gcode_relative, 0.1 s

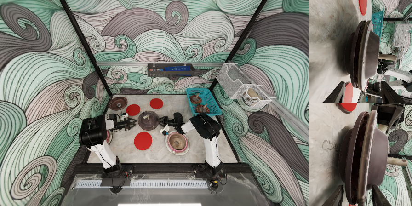R 360 22 50, 27 93 -26, 6 25 97, 41. L 339 228 68, 35 -90 -25, 10 -23 97, 57. Camera -55 60 795, 65 0 -76, 0 -100 0

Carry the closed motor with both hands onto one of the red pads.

T1 G91 G1 X0.0 Y0.0 Z0.0 A0.0 B0.0 C0.0 S40.3
T2 G91 G1 X-0.2 Y-0.8 Z0.0 A0.0 B0.0 C0.0 S57.7
